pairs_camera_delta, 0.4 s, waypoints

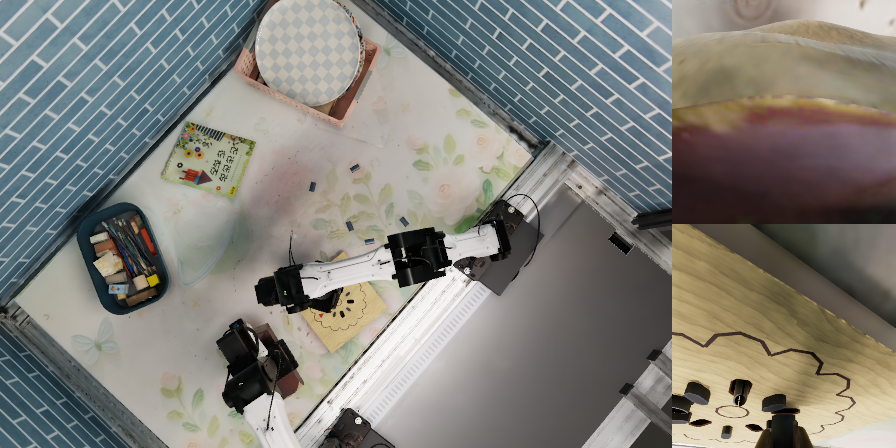R 1 151 1225, 36 18 91, 27 -96 9, 12. L -145 308 1163, 1 12 99, 84 -54 5, 74. Camera 1283, 0 -9 -100

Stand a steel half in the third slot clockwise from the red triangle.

R: position x=+1 y=+0 z=+2 rotation rx=+0.5 ry=+0.7 rz=-0.1 grip=-3 | L: position x=+0 y=+0 z=+0 rotation rx=+0.0 ry=+0.0 rz=+0.1 grip=-40
